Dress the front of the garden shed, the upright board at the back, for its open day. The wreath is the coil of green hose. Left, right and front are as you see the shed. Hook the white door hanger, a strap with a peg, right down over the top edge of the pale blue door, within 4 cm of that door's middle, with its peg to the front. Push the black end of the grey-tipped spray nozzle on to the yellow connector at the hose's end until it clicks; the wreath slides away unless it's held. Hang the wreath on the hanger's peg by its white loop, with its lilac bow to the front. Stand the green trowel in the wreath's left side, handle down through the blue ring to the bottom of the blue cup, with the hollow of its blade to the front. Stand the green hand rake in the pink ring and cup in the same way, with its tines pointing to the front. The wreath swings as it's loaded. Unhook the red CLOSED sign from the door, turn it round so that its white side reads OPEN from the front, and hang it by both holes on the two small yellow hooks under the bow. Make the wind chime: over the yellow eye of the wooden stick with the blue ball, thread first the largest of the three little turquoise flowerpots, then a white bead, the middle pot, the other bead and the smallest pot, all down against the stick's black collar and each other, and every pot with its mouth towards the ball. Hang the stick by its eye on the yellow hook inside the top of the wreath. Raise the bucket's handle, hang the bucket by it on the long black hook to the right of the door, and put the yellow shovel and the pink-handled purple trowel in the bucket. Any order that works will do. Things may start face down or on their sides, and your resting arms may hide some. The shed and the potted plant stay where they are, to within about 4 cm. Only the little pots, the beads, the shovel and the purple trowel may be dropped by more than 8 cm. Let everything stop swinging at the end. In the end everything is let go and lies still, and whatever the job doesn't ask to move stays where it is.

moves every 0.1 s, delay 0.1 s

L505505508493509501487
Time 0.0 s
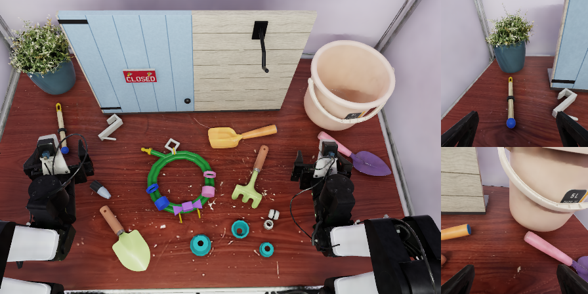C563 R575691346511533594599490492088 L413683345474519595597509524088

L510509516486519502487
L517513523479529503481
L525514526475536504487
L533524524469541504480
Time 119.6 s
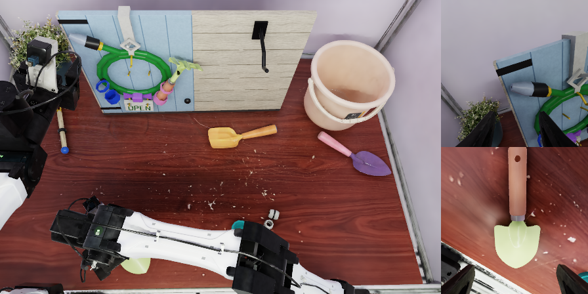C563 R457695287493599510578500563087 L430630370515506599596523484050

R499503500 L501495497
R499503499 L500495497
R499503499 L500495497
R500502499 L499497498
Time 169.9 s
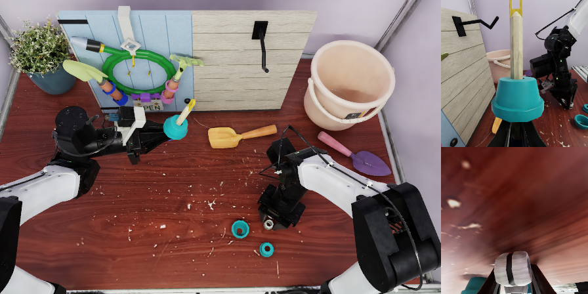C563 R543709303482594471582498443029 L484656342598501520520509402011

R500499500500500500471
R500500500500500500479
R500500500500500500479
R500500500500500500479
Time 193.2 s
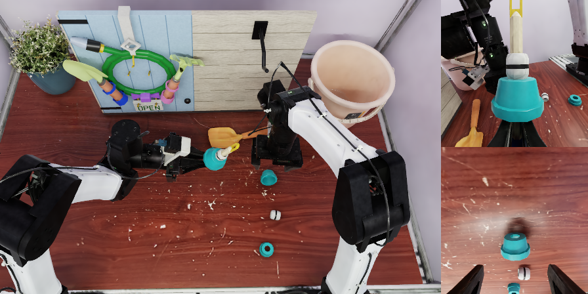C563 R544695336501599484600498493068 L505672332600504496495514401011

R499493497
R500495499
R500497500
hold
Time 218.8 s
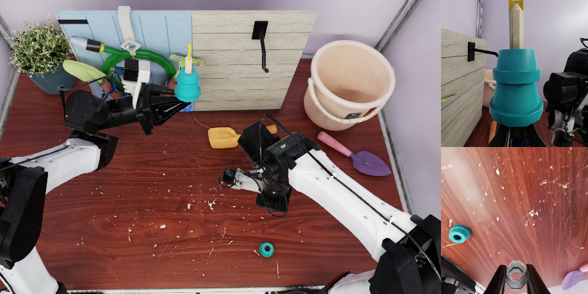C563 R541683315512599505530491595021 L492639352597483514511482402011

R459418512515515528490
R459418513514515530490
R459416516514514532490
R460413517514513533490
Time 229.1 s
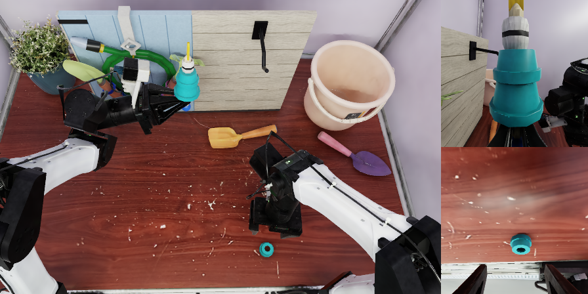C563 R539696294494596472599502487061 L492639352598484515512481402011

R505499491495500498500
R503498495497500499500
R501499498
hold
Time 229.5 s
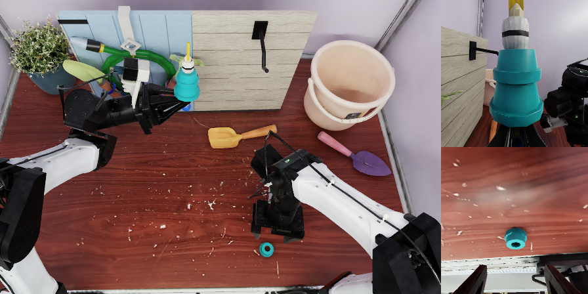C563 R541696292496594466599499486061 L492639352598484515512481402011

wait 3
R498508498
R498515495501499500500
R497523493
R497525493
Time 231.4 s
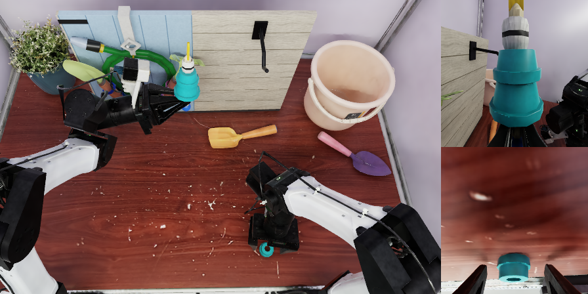C563 R541708287497594466599498486061 L492639352598484515512481402011

R498504498
R498504498
R499504498
R499503498501500500480
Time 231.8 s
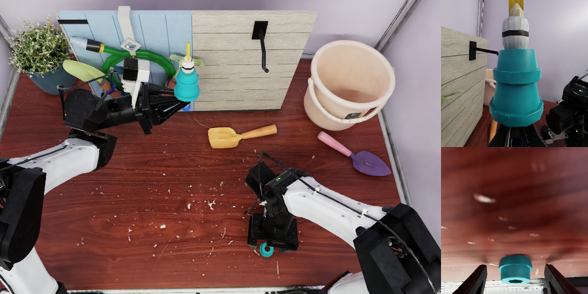C563 R540709287497594467599499487061 L492639352598484515512481402011

R500502499501500500480
R499500500501500500489
hold
hold
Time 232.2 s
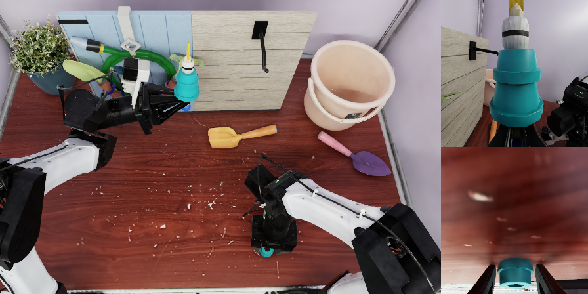C563 R540709287497594467599499487042 L492639352598484515512481402011

hold
R500499501500500500460
R500499501500500500460
R500499501500500500466
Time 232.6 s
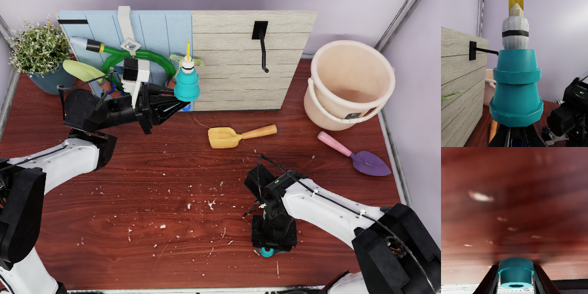C563 R540709287497594467599498486034 L492639352598484515512481402011

R500499501500500500466
R500499501500500500466
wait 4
R500482501 L503523492508501503490
R500466500 L505545485515502507490
R497449500502502502490 L508570476519504510490
R495440498502505503490 L513589471518506513490
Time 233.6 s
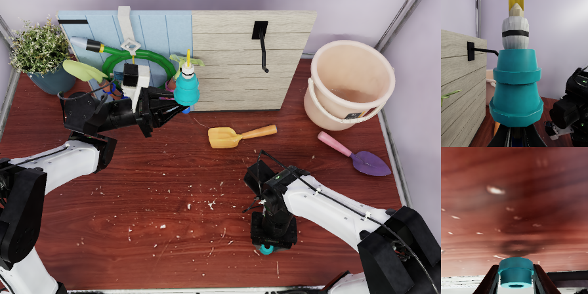C563 R538702289495595469599501486034 L492645350598486513512493401011

R488432496502514506490 L516595466515509513490
R482427496502522509490 L517591462513511512490
R479422499503530511490 L519584458508513511490
R479420503504534513490 L521581454504514510490
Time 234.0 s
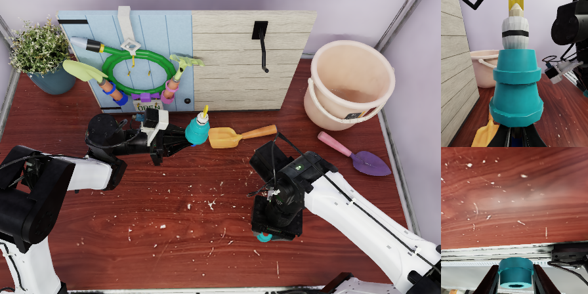C563 R533678292481596480595513471034 L498671341600497504504503400011

R481421511501539515490 L527571449500516509490
R483425519499541516490 L531564445497516509490
R485442531493536515490 L532541448499514505490
R487458541489531514490 L531522452502512503490
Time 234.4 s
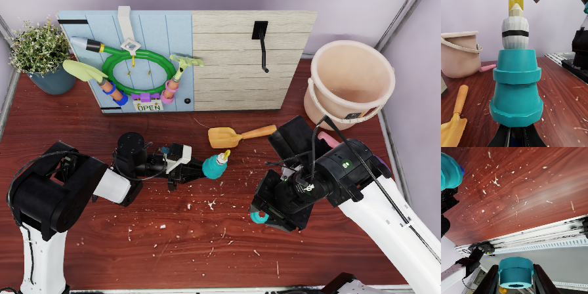C563 R527652298460592497574530441034 L509687326599504488488504401011

R489487544484520511490 L518513470502506501490
R490506541483511510490 L506512484
R491516527487504508490 L498512493
R490516516493501507490 L495512496
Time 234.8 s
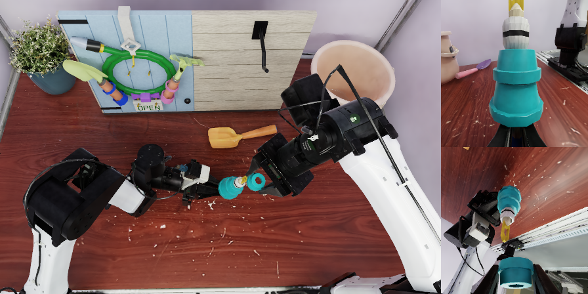C563 R525652312452587490559523423034 L515687319598504483482507402011

R489510507499498506490 L495513495
R490510504501498504490 L495513494
R492508505502498503490 L496512495
R494506505502499503490 L497509497
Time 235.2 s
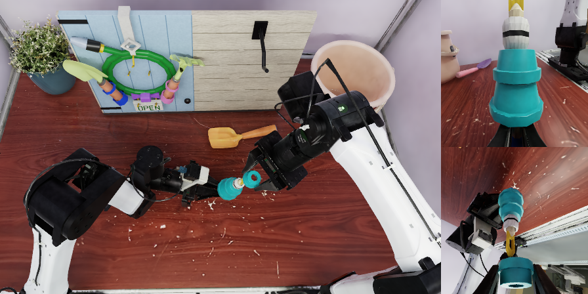C563 R524654313450586487558522422034 L514689318598505483482507402011

R495503505502499503490 L498505499
R495503504501499503490
R496503503
R496503503
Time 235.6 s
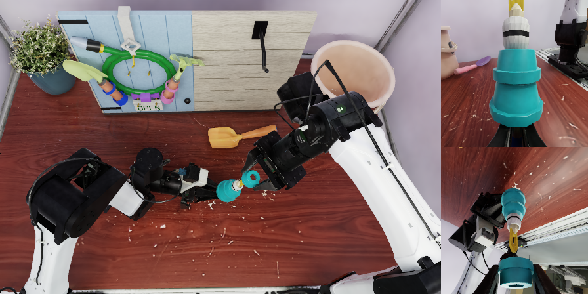C563 R523654313449585488558523422034 L514690318598505483483506402011

R497503503
R498501502
R499500502
hold
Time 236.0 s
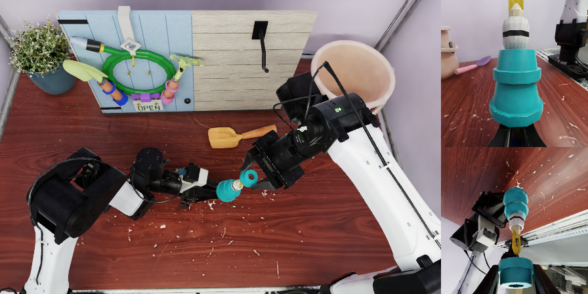C563 R522655314448585488558525423034 L514691318598505483483506402011

hold
hold
hold
R499506500
R499510501498499502490
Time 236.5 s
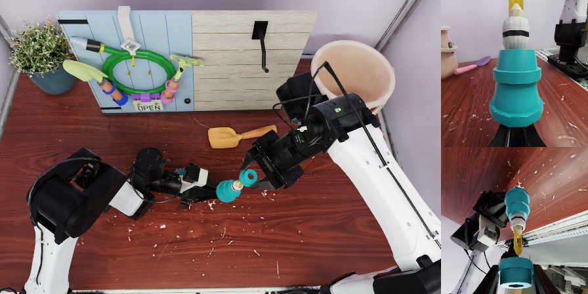C563 R522655314448584488559526423034 L514691318598505483482506402011

R498511501498499502490
R497508502499499503490
R498504503
R499502503
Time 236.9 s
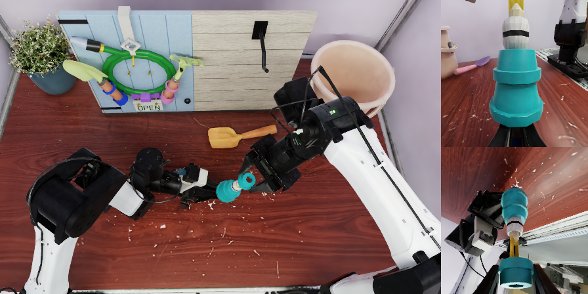C563 R521658313447583485560525424034 L514691318598505482482506402011

R500500503
R500500503
R499505502
R497509502
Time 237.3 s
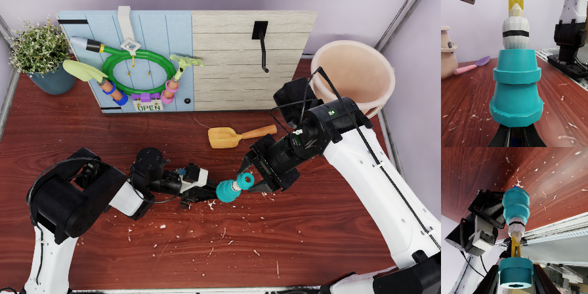C563 R521658313446583486560526424034 L514691318598505482482506402011

R497512502
R496511503
R496507504
R496507503
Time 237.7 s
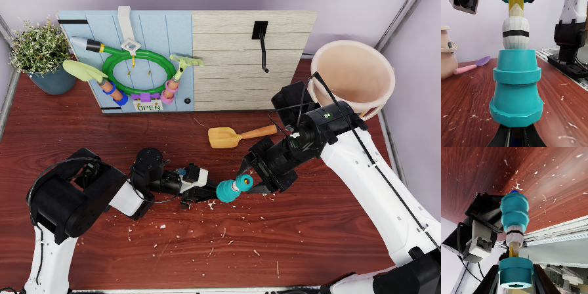C563 R521662314446583486560526424034 L514691318598505482482506402011

R496508503
R496509502
R496509502
R495509503
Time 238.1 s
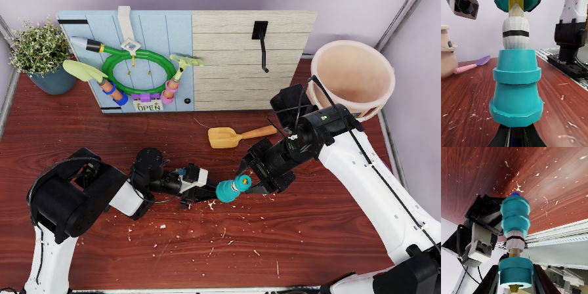C563 R520664314445582486559526424034 L514691318598506483482506402011

R496507502
R497505502
R498502502
R498502501
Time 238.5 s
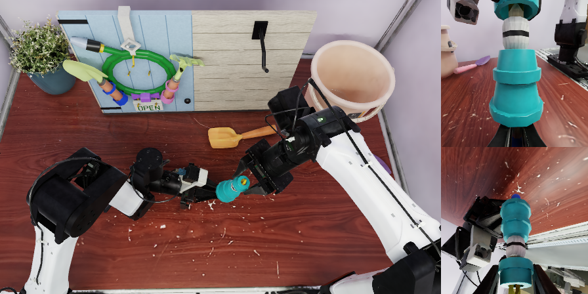C563 R520665314445582486559526424034 L514691318598506483482506402011

R498502501
R498502501
R499501501
hold
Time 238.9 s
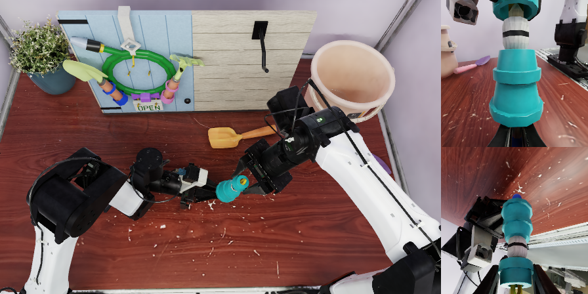C563 R519666315445582486559526424034 L514691318598506483482506402011

hold
hold
hold
R500500500500500499514
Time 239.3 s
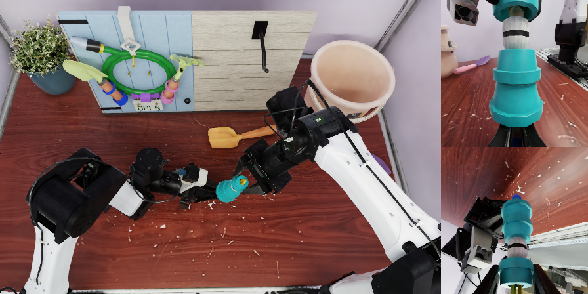C563 R519666315445583486558526423034 L514691318598506483482506402011

R500500500500500499514
R500500500500500499513
hold
hold
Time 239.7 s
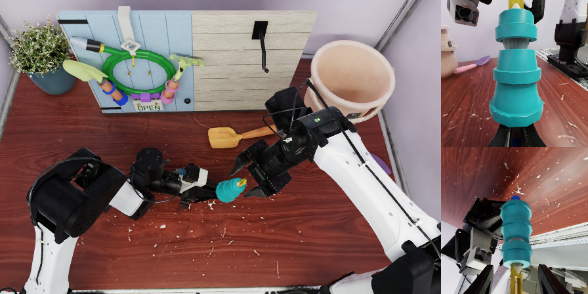C563 R519666315446583486559525423047 L514691318598506483482506402011

hold
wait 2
R508487502
R517475505
R522469505
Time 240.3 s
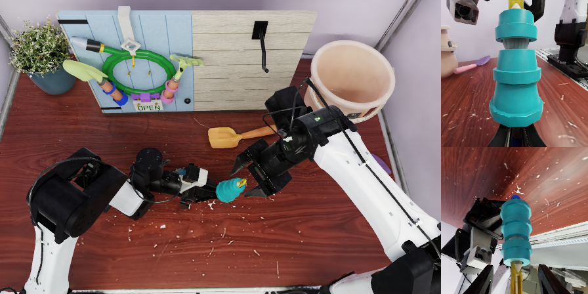C563 R520663315446583486559525423047 L514691318598506483482506402011

R525470503
R518484496497498500500
R511494493496498500500
R506501492496498500500
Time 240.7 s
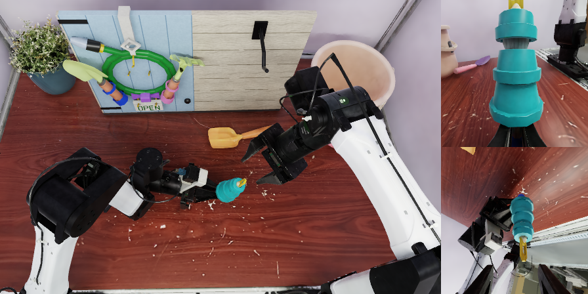C563 R525655318446583488558526423047 L514691318598506483482506402011

R503500495
R503500497 L488490493507491500490
R502500499 L475481487513482500490
L465470490517469501490
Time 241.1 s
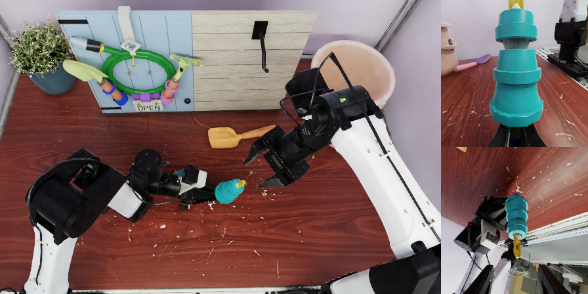C563 R526656316447584486559525423047 L509692314599509488488504401011

L464457505522460500490
L464460523519454501490
L462467534513450502490
L458477546506447502490
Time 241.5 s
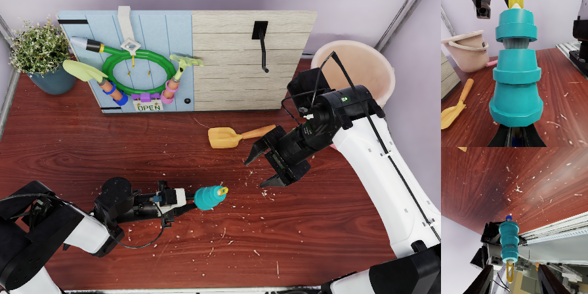C563 R526655316446583486559525423047 L499682312597510521519519404011

L453484551500446502490
L449489556496445500490
L446491558493445497490
L444491560492445494490
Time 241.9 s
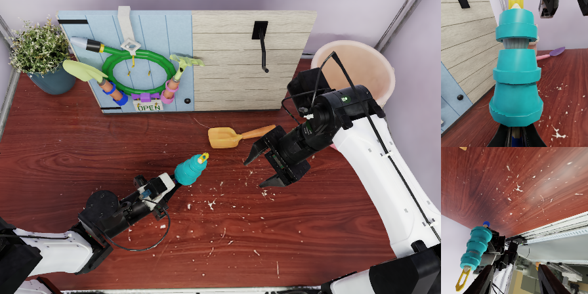C563 R526655316446583486559525423047 L485675327571510569566523429011

L443488563493445491490
L446480567497447486490
L447480567499448484490
L453491562499454484490
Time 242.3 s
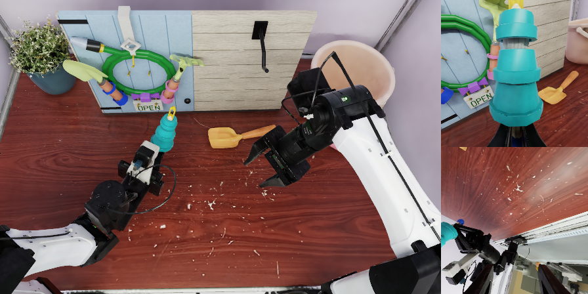C563 R526655316446583486559525423047 L473670345532509594594512467011

L455497558499459484490
L467499537500471488490
L477498519501482492490
L486497505501490495490
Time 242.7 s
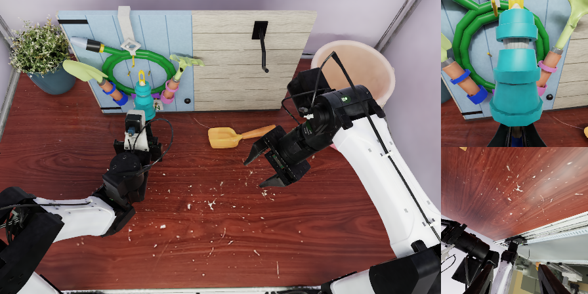C563 R526655316446583486559525423047 L463670359502508600600502497011

L491497503501494497490
L494498503501496498490
L495498503501496498490
L496498503501497499490
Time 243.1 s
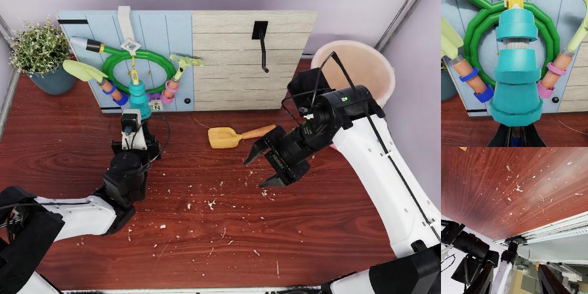C563 R526655316446583486559525423047 L462670359499508600600500501011

L497498503
L499498502
L500498501
hold
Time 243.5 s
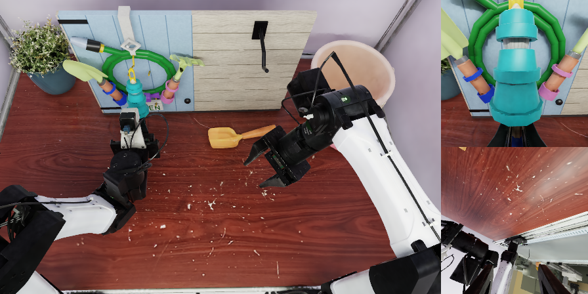C563 R526656316446583485559525423047 L461670359497508600600500503011

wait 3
L501500503
L501500506
L500501508
L500501509500500500490
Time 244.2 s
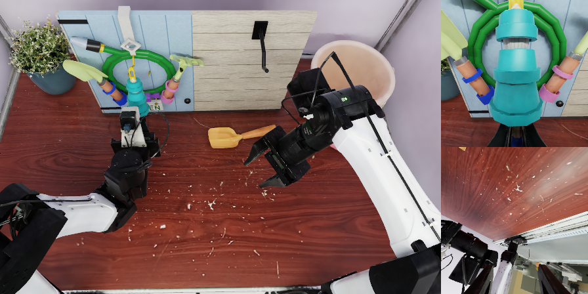C563 R526656316446583485559525423047 L461670361496508600600500504011

L500501508
L501501505
L502501502
L502501501
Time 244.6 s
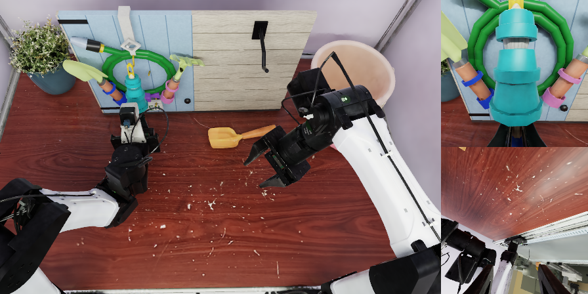C563 R526656316446583485559525423047 L460670363495507600600499505011

L503501501
L502501501
L502501500
hold
hold
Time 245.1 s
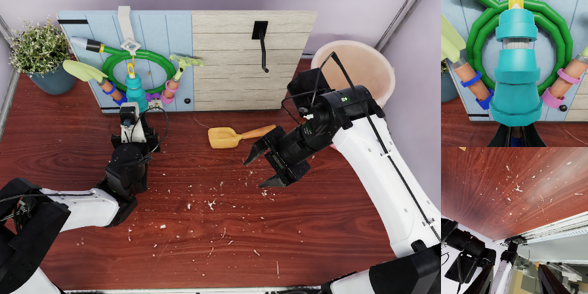C563 R526656316446583485559525423047 L461670363496507600600499504011

hold
hold
hold
hold
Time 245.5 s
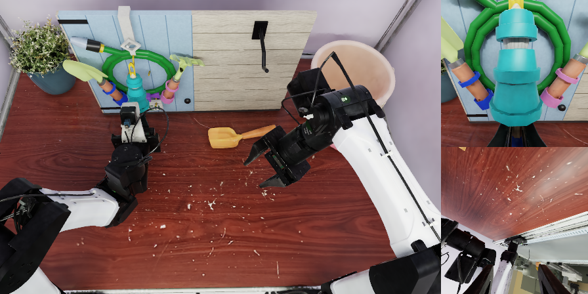C563 R526656316446583485559525423047 L461670363496507600600499504011

L500501502
L500502504499499501490
L500502506
L500503508
L500506509500499501490
L500508509502500501490
L501506506
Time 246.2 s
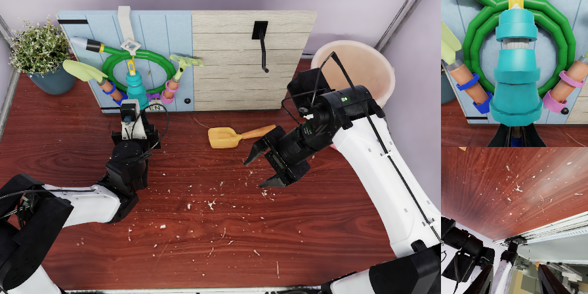C563 R526656316446583485559525423047 L461672366495508600600500505011

L501502506504500501490
L501497507505500500490
L501498507505500500490
L500499507505500500490
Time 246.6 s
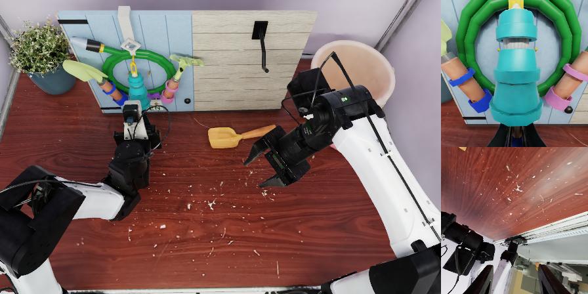C563 R526656316446583485559525423047 L461674368495506600600500505011

L501498507506500500490
L501497505505500500490
L501496503504500500490
L500495501
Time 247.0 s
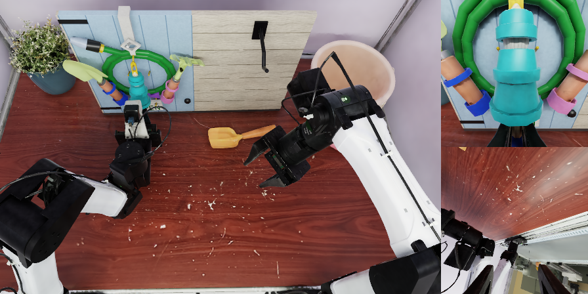C563 R526656316446583485559525423047 L461675369495502600600500505011

L500496501
L501497501
L501498501
L501498501
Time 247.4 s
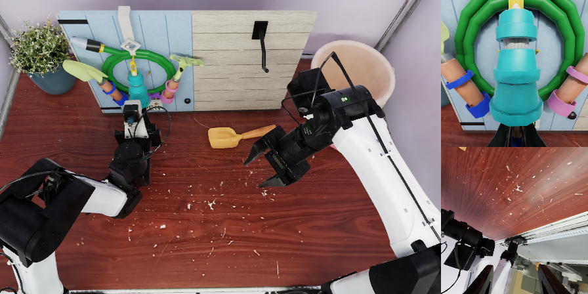C563 R526656316446583485559525423047 L460674369495501600600500505011

hold
hold
hold
hold
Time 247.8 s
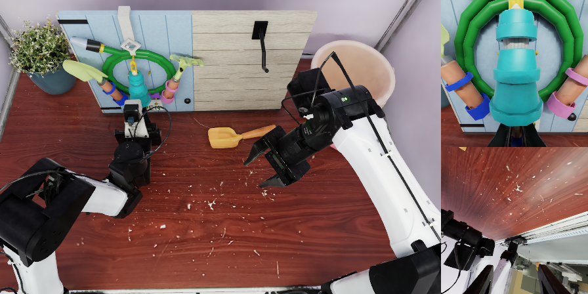C563 R526656316446583485559525423047 L461674370495500600600500505011

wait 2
R508502508513493501500 L500501500499500500520
R515504516526486503500 L500501500499500500520
R522506523537479503496 L500501500499500500516
R524501527546475503500
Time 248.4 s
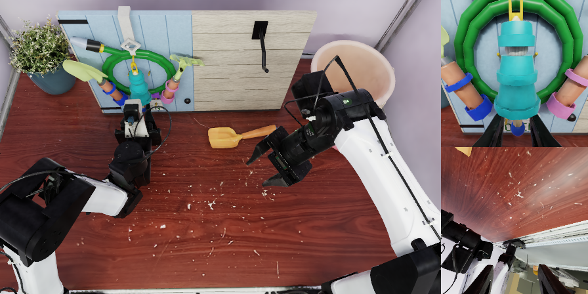C563 R530660319445583492563534431046 L461674370495500600600500505030

R523498531551473500495 L501502484
R523500534552472498500 L503502468
R525501537553472495500 L501502457
R526502539554472492500 L502494454
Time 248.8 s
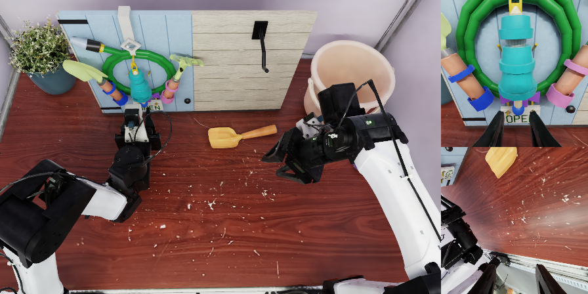C563 R539664326444582514575557465042 L462678363497504600600503503030

R528502539554472489495 L498487470503498497500
R528499539555473487495 L495487484503497497500
R530498539555473484500 L494491493503497498500
R531497538555474482500 L494494494502498499500
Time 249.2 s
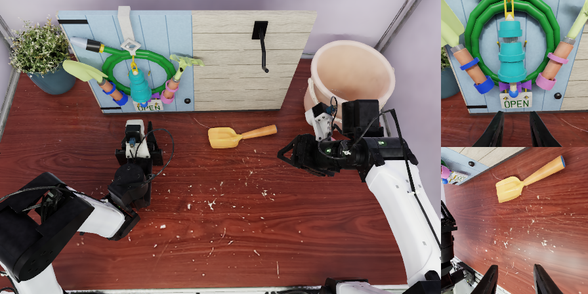C563 R550671334447577536584555506037 L462675357497502600600501503030

R531494536555474479500 L495495494
R532493535555475476500 L496498494
R533490532555476473500 L497497496
R534488530554476470500 L499495497
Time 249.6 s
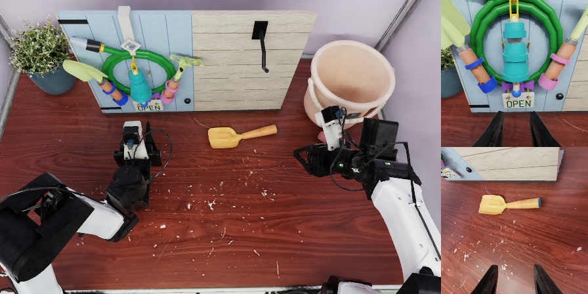C563 R561677341452569553587533536037 L461675356496502600600501504030

R534486527553478468500 L500496498
R534484526552478465500
R534485522550480463500
R535487519548481461500
